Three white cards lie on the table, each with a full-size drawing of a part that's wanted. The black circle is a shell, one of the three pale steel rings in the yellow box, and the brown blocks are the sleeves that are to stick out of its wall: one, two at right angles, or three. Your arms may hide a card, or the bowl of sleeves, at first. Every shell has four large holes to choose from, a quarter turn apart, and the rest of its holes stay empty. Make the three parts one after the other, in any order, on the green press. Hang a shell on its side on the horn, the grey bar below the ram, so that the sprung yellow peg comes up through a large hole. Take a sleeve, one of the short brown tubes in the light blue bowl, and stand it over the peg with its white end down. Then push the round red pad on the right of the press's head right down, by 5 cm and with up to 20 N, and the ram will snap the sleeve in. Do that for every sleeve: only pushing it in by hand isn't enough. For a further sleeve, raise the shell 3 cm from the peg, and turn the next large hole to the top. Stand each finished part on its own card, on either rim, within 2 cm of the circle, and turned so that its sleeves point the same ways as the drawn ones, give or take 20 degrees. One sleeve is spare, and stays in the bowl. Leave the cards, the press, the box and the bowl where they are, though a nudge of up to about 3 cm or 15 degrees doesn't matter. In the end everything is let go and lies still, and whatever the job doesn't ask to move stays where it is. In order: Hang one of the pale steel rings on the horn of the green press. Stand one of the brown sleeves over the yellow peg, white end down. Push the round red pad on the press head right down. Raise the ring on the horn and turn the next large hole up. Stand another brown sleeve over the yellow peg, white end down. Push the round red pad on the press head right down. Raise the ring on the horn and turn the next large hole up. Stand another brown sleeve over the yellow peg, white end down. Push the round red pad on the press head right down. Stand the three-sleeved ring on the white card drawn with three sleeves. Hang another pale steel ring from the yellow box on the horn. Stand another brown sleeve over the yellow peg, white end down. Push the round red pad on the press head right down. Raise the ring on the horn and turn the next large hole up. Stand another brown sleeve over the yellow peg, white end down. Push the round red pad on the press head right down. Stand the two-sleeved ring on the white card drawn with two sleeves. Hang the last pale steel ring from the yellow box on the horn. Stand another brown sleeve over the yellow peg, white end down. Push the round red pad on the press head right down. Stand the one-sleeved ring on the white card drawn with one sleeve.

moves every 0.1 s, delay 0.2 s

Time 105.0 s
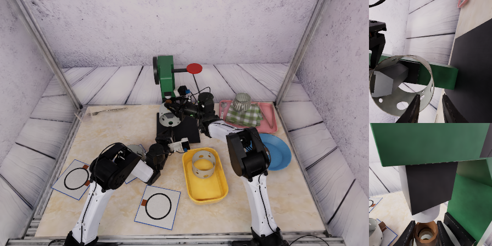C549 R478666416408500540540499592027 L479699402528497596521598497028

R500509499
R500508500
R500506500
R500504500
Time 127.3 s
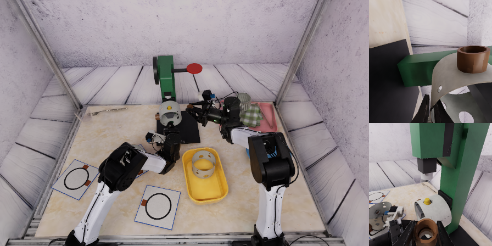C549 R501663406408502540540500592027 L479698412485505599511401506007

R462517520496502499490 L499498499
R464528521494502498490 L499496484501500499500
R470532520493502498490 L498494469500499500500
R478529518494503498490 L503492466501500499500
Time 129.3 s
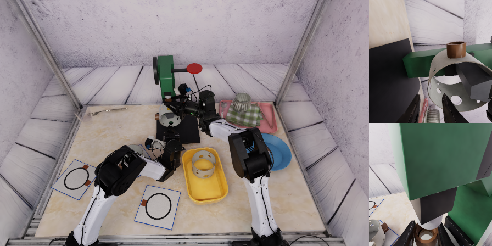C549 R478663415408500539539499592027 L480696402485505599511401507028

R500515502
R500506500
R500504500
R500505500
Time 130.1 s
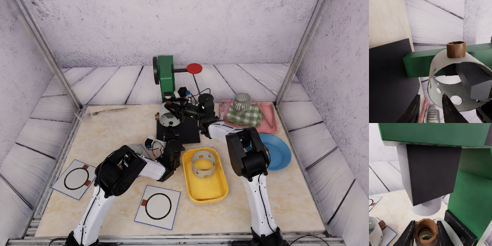C549 R478667416408500540540499592027 L480696402485505599511401507028

R500504500
R500502500
hold
hold
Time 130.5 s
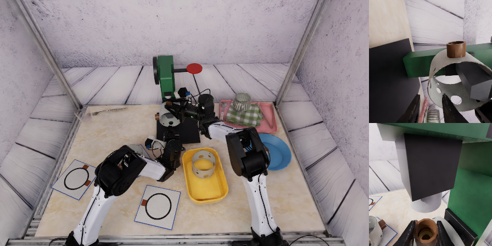C549 R478668416408501540540499592027 L480696402485505599511401507028

R500501500499500500522
R500501500499500500522
R500501500499500500517
R500498500
R500496499
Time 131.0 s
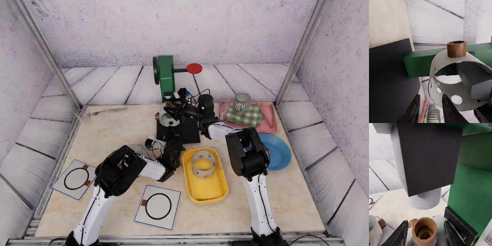C549 R478670416409502540540500591047 L480696402485505599511401507028

R500495499
R500495499
R500495499
R513479491504498502500 L493492495498500516513
R526463484507496503500 L485484490496500533513
R540457478504498502500 L479480487492499552507
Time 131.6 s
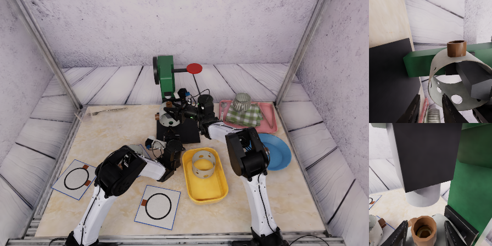C549 R478670416409503541541501591047 L480697402485505599512401507031

R551449478502501501500 L477477489491499565500
R554436479501505500500 L479482495490499565500
R551431480499508499500 L480490499489499562500
R542419484500512499460 L486498509492499545500
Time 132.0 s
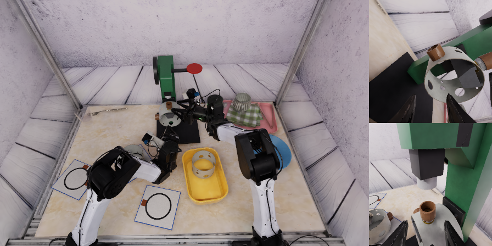C549 R489665411409504541542503591047 L476693398486504599556418512040

R536412489500515499460 L492503517494501530500
R525412493499518498480 L494501518497500516500
R519412497498520498500 L494500518499499508500
R512427511497522497500 L496506512498499505500
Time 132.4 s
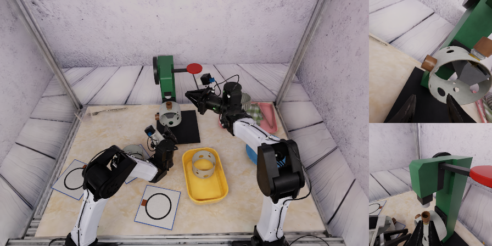C549 R501640406414503551551502586006 L472691399484503599585449515040

R506444524495522497500 L497511508498500504500
R510466543496520497500 L498514506498500503500
R516489561496518498500 L498513506498500503500
R518515563496511498500 L497513505
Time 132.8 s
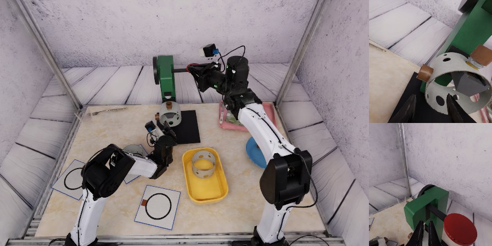C549 R503612408425500566566499575006 L471689402484502599587452515040

R519524557498504498500 L497513505
R514523533501497499500 L498511504
R505515512505492500500 L499505503
R496514489507478500500 L500499502
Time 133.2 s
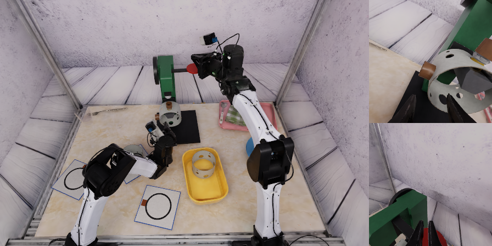C549 R508617428432505574574501568006 L471691403484503599588455516040

R492517477509467500500 L500497501
R493528473507459499500 L500498500
R496539475505455498500
R494554483496461497500
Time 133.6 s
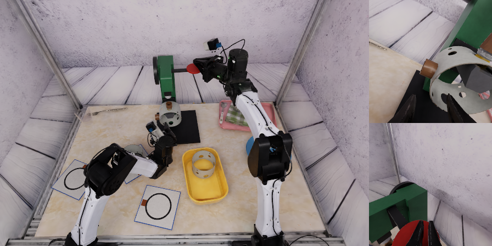C549 R509622428421501561561498579005 L471692403484503599588455516040

R492566490486467497500
R493582501475481496500
R496597511467492495500
R497605514462498494500
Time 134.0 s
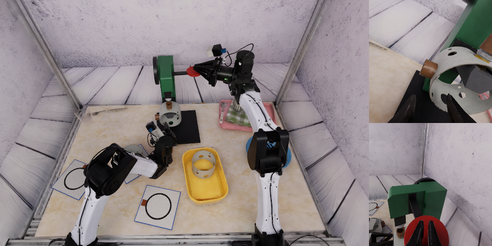C549 R508627425405498531531489594005 L471692403484503599588455516040

R497611515460500493500
R497614515460501493500
R497618515459502492500
R497617515460503493500
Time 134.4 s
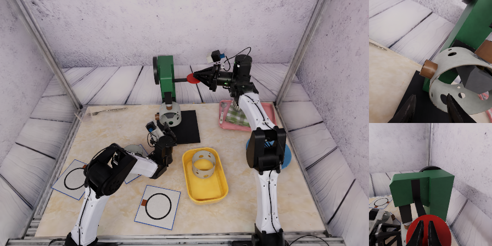C549 R508635425403502526525498597005 L471692403484503599588455516040

R498617515460504493500
R498616515460504493500
R498614515460504493500
R498614515460504493500
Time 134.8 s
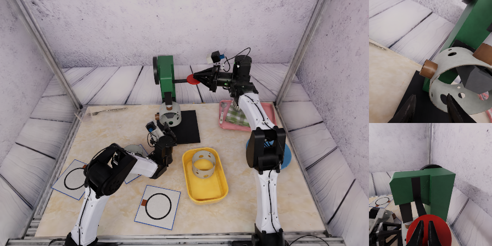C549 R508636425403502525525498597005 L471692403484503599588455516040

R498614515460504493500
R497614515460504493500
R498614515460504493500
R498614515460504493500
R497614515460504493500
R498579512471503495500
R498544508483503497500
R498519504492502498500
R499498501499502500500
R500481504502510501500 L500500500
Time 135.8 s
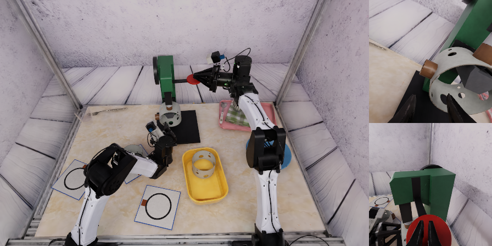C549 R508636425403502525525498597005 L471692403484503599588455516040

R502466507504518503500
R506456512500533503500 L499502505
R510448515497544504500 L499503509499500501500
R511434509499546504500 L498503512
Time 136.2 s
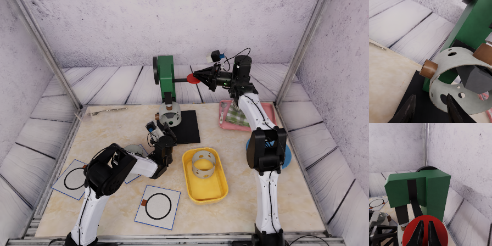C549 R508634426406501533533497594005 L471692403484503599588455516040

R513424503502544505500 L497504514
R526442488500531502500 L496506514498500503500
R539463476496519500500 L497508514498500503500
R555492459488511493500 L497506513498500503500
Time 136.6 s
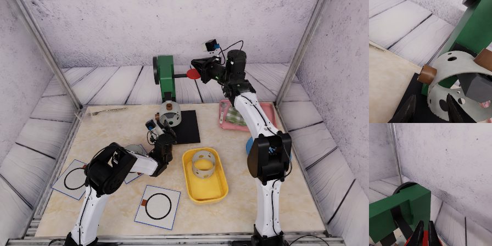C549 R507620427424501565565499576005 L470691406483502599587454516040

R564512448481507488500 L497504512
R568527445476507485500 L498503508
R566536445474507483500 L499504506
R564543451472508481500 L500506504
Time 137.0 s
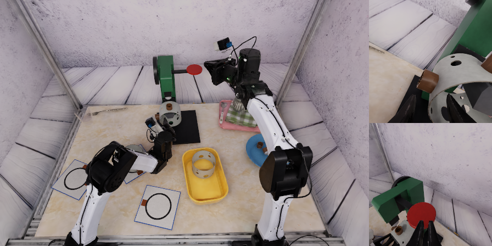C549 R519618418434512574575503567005 L470691409483502599587454516040

R565547456470510480500 L500506503
R565561464465510478535 L500505503
R565568469463510478535 L500505503
R563572473463510478519 L500505503
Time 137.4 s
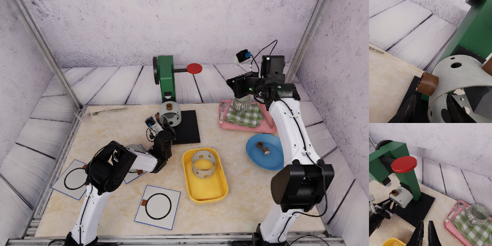C549 R543630403448546572583509555013 L469691410483502599588454516040

R562577472461510478500 L499504502
R561571472464510479500 L499503501
R560560474468509480500
R557562475470509481500
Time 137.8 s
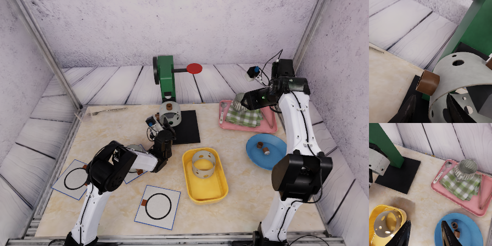C549 R562651397468578554591510540039 L469692410483503599588456516040

R555567477470508482500
R552570483474508484500
R551572489477507485500
R544572491480508487500
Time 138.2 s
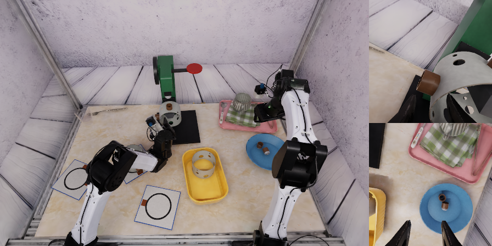C549 R578672392487595529596505528039 L469692411483503599588456516040

R538569495484508489500
R526560496489506492500
R519551498493504495500
R511536494495502498500
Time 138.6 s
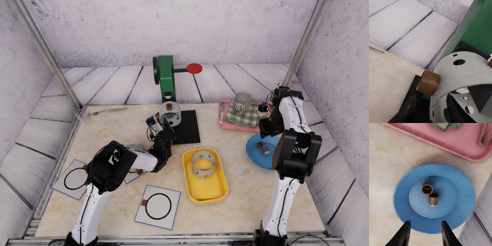C549 R590696389499600507598500521039 L469692411483503599588456516040

R506525490495500500500
R504513491496500500500
R503506493497500500500
R503503495
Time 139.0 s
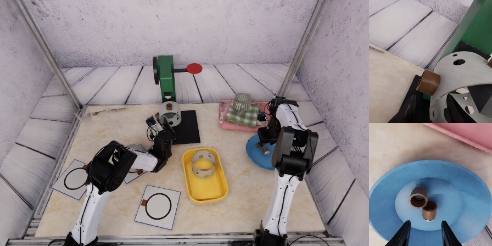C549 R592708388501600502598499520039 L469692411483503599588456516040

R503502494
R502502493497500501500
R502502493497500501500
R502502493497500501500
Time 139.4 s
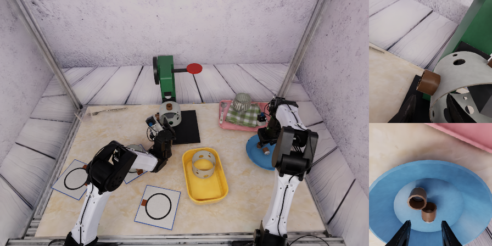C549 R593708388501600502598499520039 L469692411483503599588456516040

R501502494497500501500
R500502495
R499502496
hold
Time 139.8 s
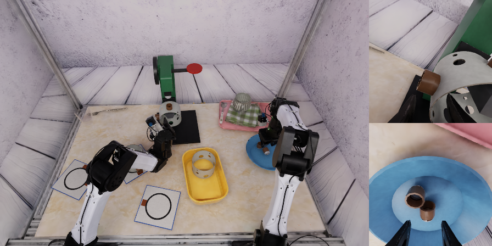C549 R593708387501600501598499520039 L469692411483503599588456516040

hold
hold
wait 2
L500499500501499499460
L500499500501499499460
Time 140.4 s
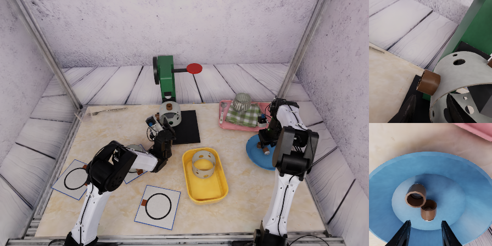C549 R593709386500600499598500520039 L469692411483503599588456516040

L500499500501500500483
hold
hold
hold
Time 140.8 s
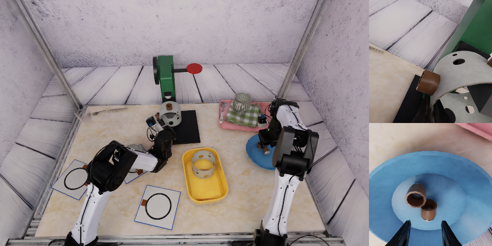C549 R593709386500600499598500520039 L470693411483503599588456516004

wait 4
L499475498504500498497
L498450497508500495497
L498444497508500495497
L498438497508501495497
L498441496508500494497
L498446496508500494497
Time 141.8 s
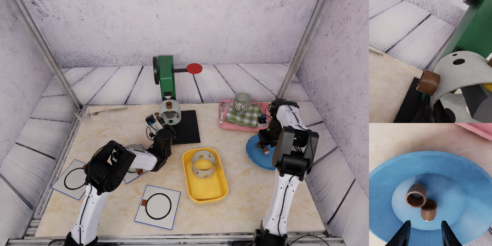C549 R593709386500600499598500520039 L469690411484502599589457516004

L499457497507500495497
L499463498506500496497
L499465498506500495497
L499465498507500495497
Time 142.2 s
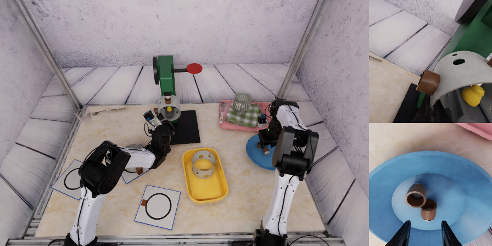C549 R593709386500600499598500520039 L469682410484500599588455514004

L499464498507500495497
L499463498508500494497
L500486499502500498497
L501515501496500502497
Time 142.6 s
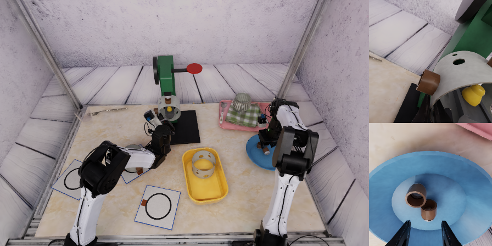C549 R593709386500600499598500520039 L469681410484500599588455515004

L502518501496500501497
L502517501497500501497
L502516501497500501497
L502515501
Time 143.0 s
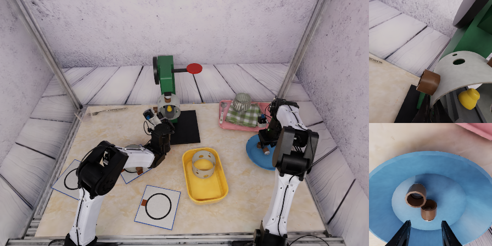C549 R593709386500600499598500520039 L469680410484500599588456515004

L502515501
L502515501
L502514501
L502513501
L501509501
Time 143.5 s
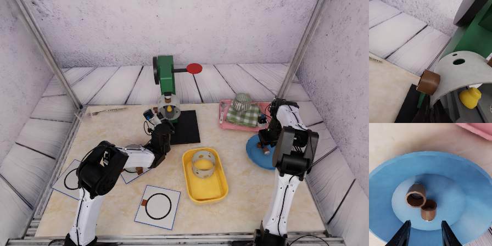C549 R593709386500600499598500520039 L469681410484501599589456515004

L501503501
L501498500
L501497500
L500498500
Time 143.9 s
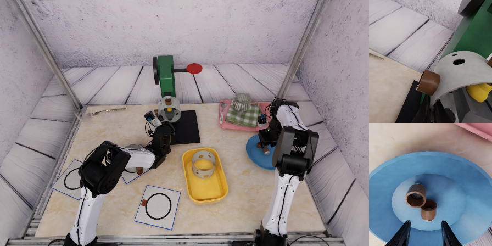C549 R593709386500600499598500520039 L469684410483503599589458516004

L500498500
L500498500
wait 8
L499489485502498498497
L498479470504497497497
L497481455504496497497
L500480447504496497497
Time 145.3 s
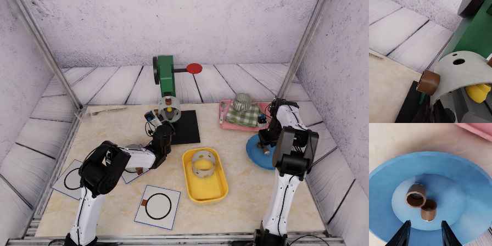C549 R593709386500600499598500520040 L469684409483503598589457517004

L503483447503498499497
L503491448500500501497
L501503448491511512497
L499511447482521522497
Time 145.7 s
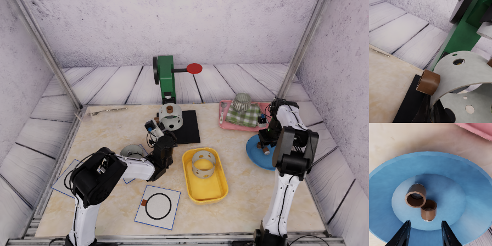C549 R593709386500600499598500520040 L472681394483502599589457516004

L482509455477528528497
L471507463474532531497
L460508472474534531497
L456513475473535531497
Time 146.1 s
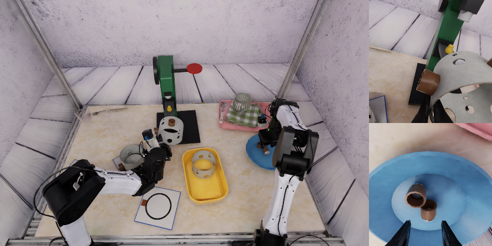C549 R593709386500600499598500520040 L469680378501513599596474503004

L460513476474536531497
L465511476475538530497
L467511475475538529497
L467505475476538526497
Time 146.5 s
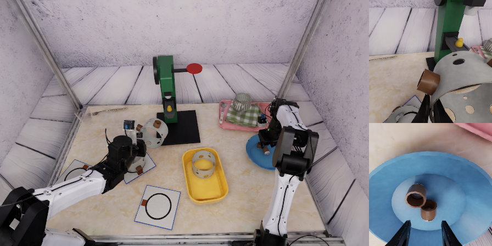C549 R593709386500600499598500520040 L450674375518533593598498482004

L467511473475538525497
L466520471473538523497
L466525469471537523497
L465529466470537522497
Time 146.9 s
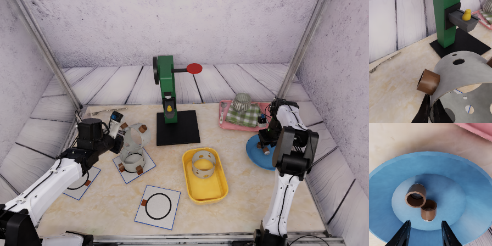C549 R593709386500600499598500520040 L432670375528555579588517456004

L462526460470538521497
L459521457470539521497
L449523456468540523497
L441526454466541525497
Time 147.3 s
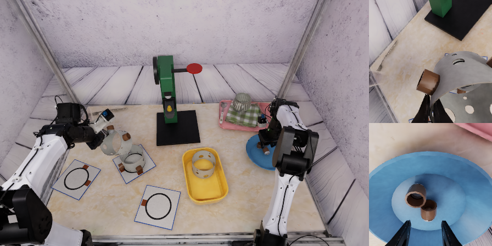C549 R593709386500600499598500520040 L413672375527577557567527431004

L435535455467538525497
L433540456468535524497
L446550456471531519497
L456556460474527515497
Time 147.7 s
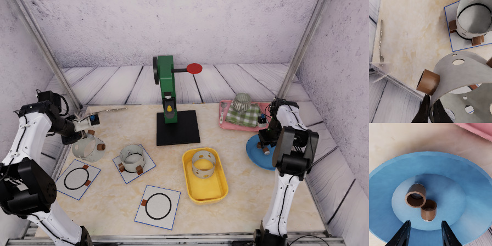C549 R593709386500600499598500520040 L389676374514593534535527410004

L475556463479519507497
L487555468483511501497
L497543476488507497497
L502530483492504497497
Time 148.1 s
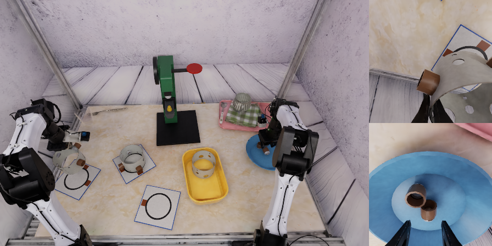C549 R593709386500600499598500520040 L372688370499598518511518402004

L506519484493503496497
L509516481492502495497
L511515477490502494497
L512515475489502493497
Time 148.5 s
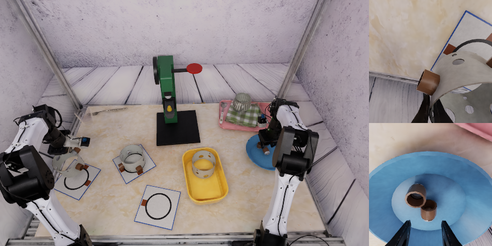C549 R593709386500600499598500520040 L369694371496598519508519402004

L513515474488502493497
L513515474488502492497
L513513475489502493497
L511510479491501493497
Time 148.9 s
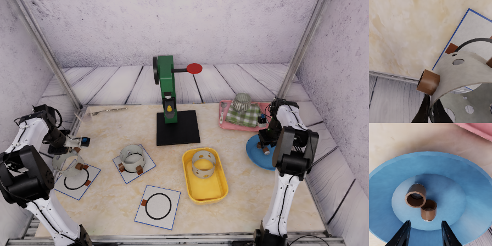C549 R593709386500600499598500520040 L369695371496598519507519402004

L510507484493501495497
L507503491496500496497
L505502495498500497497
L503501498
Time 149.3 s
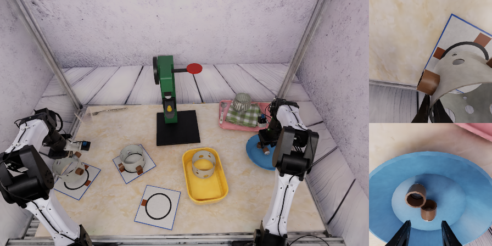C549 R593709386500600499598500520040 L370697366500599512507512401004

hold
hold
hold
hold
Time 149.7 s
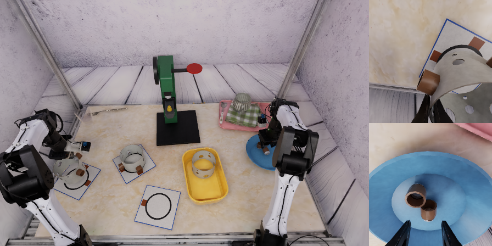C549 R593709386500600499598500520040 L372698365502599510507510401004

hold
L498506503502500503497
L496512505505500505497
L497518503504500504497
L497517503503500503497
L497509504502500503497
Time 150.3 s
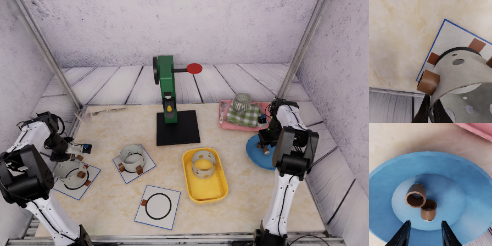C549 R593709386500600499598500520040 L372702364503600509507509401004

L497507503501500502497
L498505502
L498504502
L498502502
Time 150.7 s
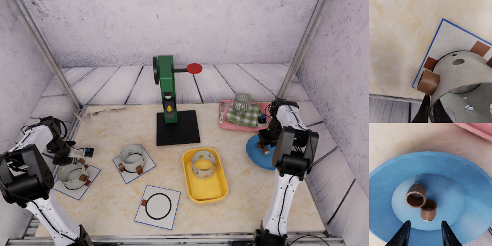C549 R593709386500600499598500520040 L372706363503600509507509401004

L498502502
L498503502
L498502502
L498503501500500502527
L498503501500500502527
L499502501500500502519
hold
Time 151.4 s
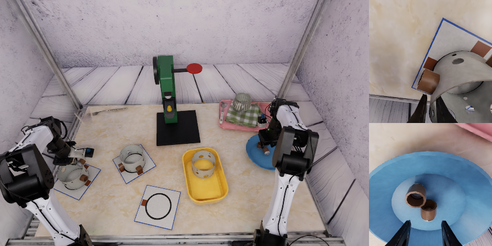C549 R593709386500600499598500520040 L372707363502600509507509401019

hold
hold
hold
hold
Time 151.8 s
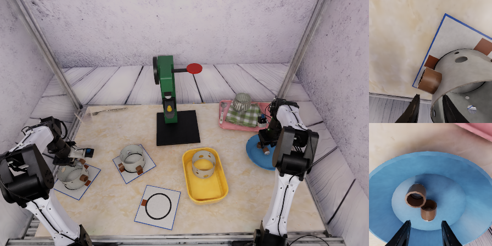C549 R593709386500600499598500520040 L371707364500600510507510401029

L503482495499500499500
L505465490498499499500
L506449490498498498500
L507438493500497498500
L520429494503495496500
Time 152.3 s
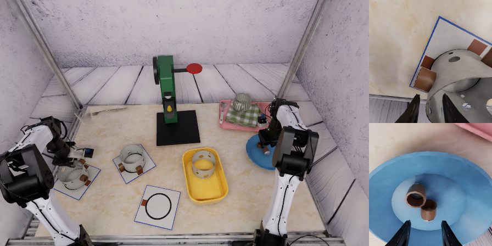C549 R593709386500600499598500520040 L372705362502600507507507400029

L535426493505493494500
L554432492506492493507
L566438492506490492507
L574452488504490491500
